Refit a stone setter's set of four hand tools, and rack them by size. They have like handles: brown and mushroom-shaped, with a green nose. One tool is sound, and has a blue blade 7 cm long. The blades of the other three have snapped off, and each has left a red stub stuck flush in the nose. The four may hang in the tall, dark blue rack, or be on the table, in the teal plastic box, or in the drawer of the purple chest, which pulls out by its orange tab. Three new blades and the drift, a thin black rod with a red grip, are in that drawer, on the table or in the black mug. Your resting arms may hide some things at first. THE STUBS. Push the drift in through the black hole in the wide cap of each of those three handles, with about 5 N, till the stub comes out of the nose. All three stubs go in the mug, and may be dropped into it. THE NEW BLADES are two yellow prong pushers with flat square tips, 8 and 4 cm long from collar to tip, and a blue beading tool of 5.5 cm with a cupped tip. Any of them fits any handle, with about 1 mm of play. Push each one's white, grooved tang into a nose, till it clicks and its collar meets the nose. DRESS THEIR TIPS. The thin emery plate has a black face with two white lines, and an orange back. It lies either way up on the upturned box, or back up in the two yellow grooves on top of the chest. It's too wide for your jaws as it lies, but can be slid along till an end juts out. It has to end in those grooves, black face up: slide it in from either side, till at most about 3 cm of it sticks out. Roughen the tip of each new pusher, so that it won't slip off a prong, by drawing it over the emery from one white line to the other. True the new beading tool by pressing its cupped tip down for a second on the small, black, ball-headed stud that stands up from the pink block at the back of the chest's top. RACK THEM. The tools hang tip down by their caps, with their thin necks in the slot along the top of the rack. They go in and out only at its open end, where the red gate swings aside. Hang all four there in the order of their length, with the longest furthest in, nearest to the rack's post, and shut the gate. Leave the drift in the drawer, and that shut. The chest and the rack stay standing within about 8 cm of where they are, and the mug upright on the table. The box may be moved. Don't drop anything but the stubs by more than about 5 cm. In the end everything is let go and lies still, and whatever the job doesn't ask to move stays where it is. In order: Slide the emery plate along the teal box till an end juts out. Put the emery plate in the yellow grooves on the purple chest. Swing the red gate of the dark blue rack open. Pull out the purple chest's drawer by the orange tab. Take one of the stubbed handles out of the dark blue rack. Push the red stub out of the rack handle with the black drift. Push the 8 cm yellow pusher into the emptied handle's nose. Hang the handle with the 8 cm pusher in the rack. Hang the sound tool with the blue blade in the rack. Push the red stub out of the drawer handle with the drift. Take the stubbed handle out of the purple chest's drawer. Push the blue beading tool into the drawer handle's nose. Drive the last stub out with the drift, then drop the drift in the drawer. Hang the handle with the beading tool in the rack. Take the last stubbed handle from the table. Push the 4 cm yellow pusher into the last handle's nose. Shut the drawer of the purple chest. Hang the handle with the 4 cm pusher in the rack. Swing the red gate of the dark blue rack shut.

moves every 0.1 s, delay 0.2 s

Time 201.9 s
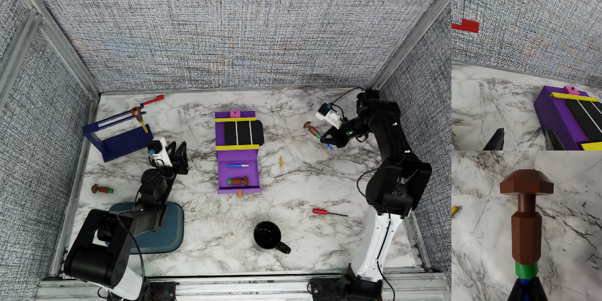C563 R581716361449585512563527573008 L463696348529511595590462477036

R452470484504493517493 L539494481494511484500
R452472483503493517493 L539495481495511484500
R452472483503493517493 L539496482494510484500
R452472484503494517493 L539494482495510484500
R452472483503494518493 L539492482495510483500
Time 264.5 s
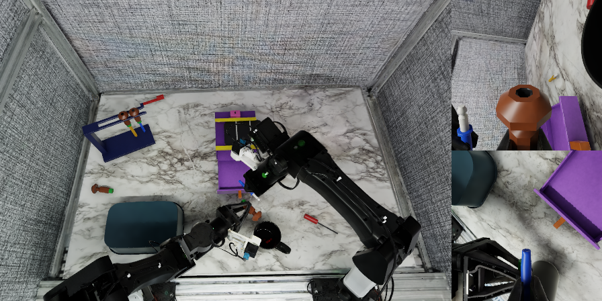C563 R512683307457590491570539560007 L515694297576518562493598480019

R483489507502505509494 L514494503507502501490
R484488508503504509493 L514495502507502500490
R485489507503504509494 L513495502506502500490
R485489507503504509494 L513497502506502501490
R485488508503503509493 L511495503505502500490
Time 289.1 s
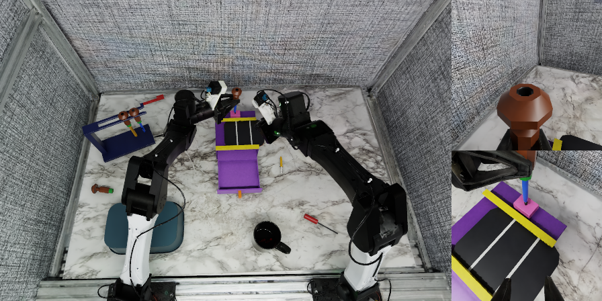C563 R525693366454570554576500565028 L507687388591505542542500409019

L500486499504500499490
L500487500504500499490
L500487500504500499490
L500488500504500499490
L500488500504500499490
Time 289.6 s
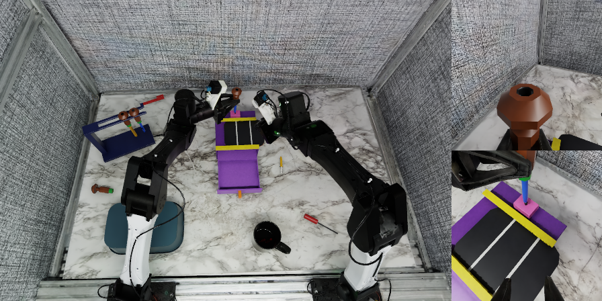C563 R525693366454570554576500565028 L507687388591506542542499409019

L500488500504500499490
L500488500504500499490
L500489500504501499490
L500489500504500499490
L501489500504500499490
L501489499504501499490
L500489500504500499490
L500489500504500499490
L500490500504500499490
L500490500504500499490
L500491500504500499490
L500492500503500499490
L500494499
L500496500
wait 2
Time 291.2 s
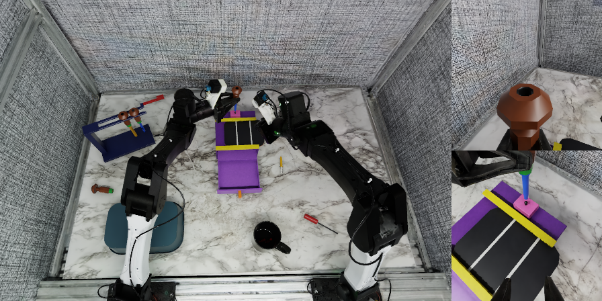C563 R525693366454570554576500565028 L507684388591503542542502409019

L500503500
L500503500
L500503500
L500503500
L500503500
L500503500
L500503500
L500503500
L500506500
L500509500
L501508500
L501511500
L500513500
L500513500
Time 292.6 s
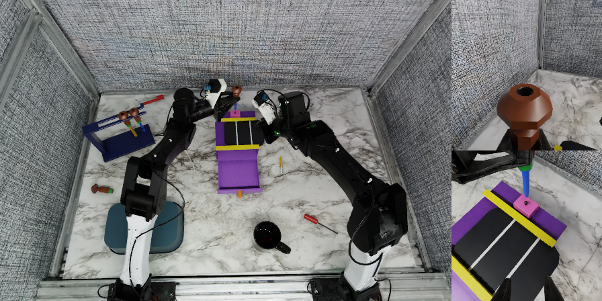C563 R525693366454570554576500565028 L507684388591503542542503409019

L500514500
L500515500497500501490
L500516500497500501490
L500516500497500501490
L500515500497500501490
L500514501497500501490
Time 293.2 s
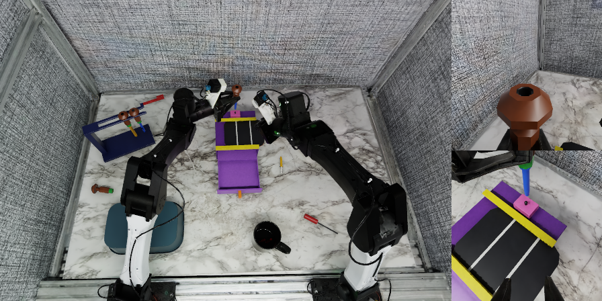C563 R525693366454570554576500565028 L507683388591502542542503409019

L500511501
L500510501
L500510501
L500510501
L500508500
L500504500
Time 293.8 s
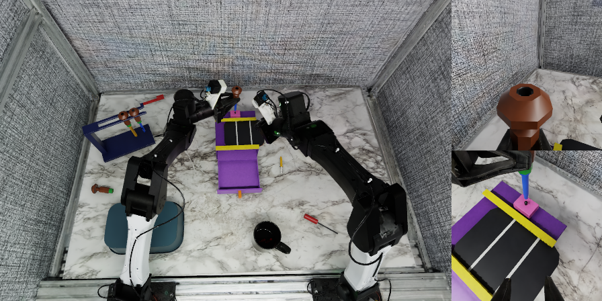C563 R525693366454570554576500565028 L507686388591503542542502409019

hold
hold
hold
L501501500
L501502499
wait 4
L500503500
L500506500
L500508501
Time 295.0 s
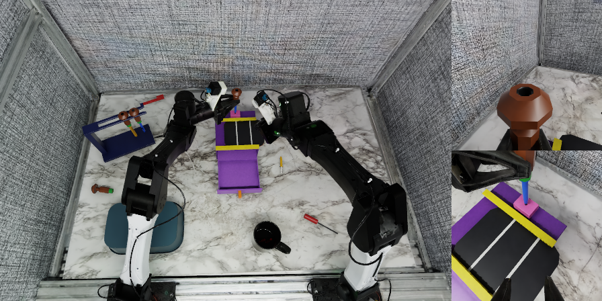C563 R525693366454570554576500565028 L507687387591504542542501409019

L500508501
L500508501
L500508501
L500508501
L500508501
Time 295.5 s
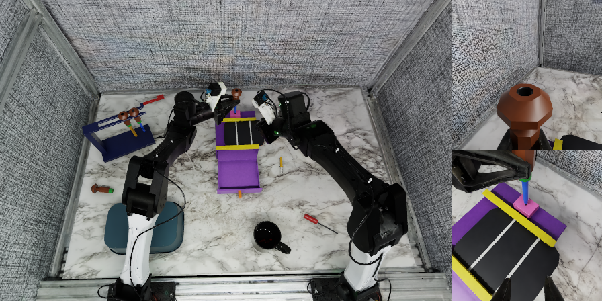C563 R525693366454570554576500565028 L507687387591503542542503409019

L500507500
L500507500
L500507500
L500507500
L500507501
L500507500
L500507500
L500507500
L500507500
L500506500
L500506500
L500506500
L499506500
L500506500
L500506500
L500506500
L500506500
L500505500
L500505500
L500504500
L500504500
L500505500
L500504500
L500504500
L500504500
L499504500
L500504500
L500504500
L500493500
L500482500
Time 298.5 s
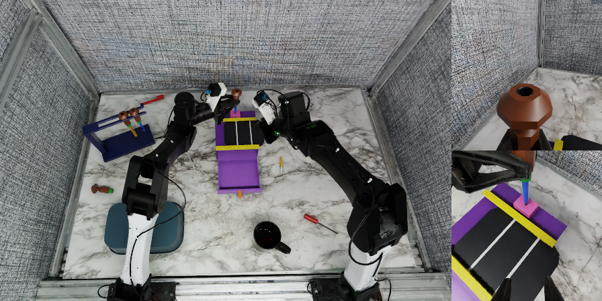C563 R525693366454570554576500565028 L507687387591502542542503409019

L500483500
L500483500
L500483499
L500483499
L500483499
L500483499
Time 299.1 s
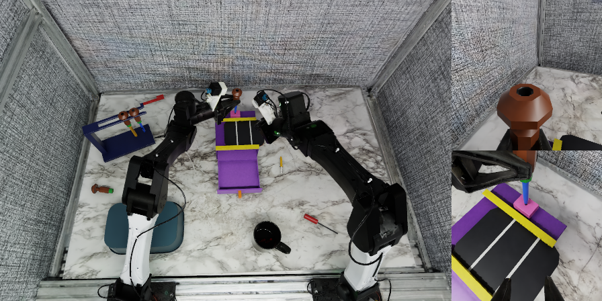C563 R525693366454570554576500565028 L507687387591503542542502409019

L500483499
L499483499
L499483499
L500483499
L500483499
L500483499
L500483499
L500483499
L499483499
L499483500
L500483499
L500483499
L500483499
L500483499
L500483499
L499483499
L499483499
L500483499
L500483499
L500483499
L500483499
L500483499
L499483499
L499483499
L500483499
L500483499
L500483499
L500483499
L500483499
L500483499
L499483499
L500483499
L500483499
L500483499
L499483499
L499483499
L500483499
L500483499
L500483499
L499483499
L500474499
L500466499
L500457499
L499449499
L499449498504500498490
L499450497506500497490
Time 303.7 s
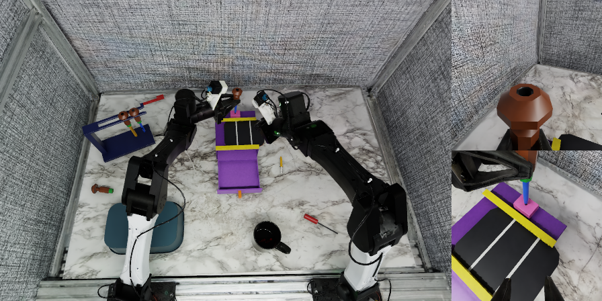C563 R525693366454570554576500565028 L507687388591507542542498409019

L500450496508500497490
L500449495509501497490
L500449495509501496490
L500450495509501496490
L500451495509501496490
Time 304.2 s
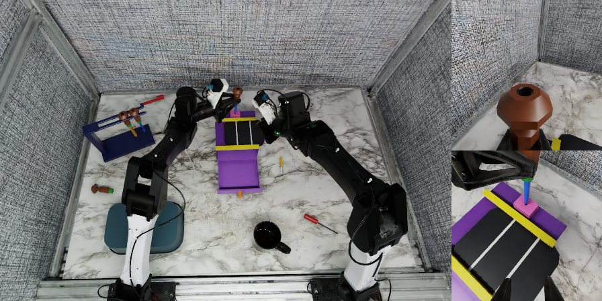C563 R525693366454570554576500565028 L508687388590509542543496410019

L500453495509501496490
L500455497511501496490
L500459499512500496490
L500468500511500497490
L500479501509500498490
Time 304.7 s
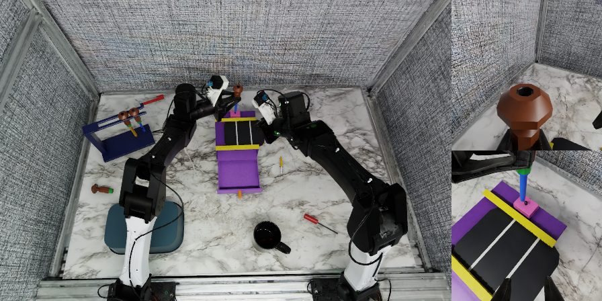C563 R525693366454570554576500565028 L508681387591509541542495409019

L500490502506500499490
L499496502504500499490
hold
L499503501
L499505501
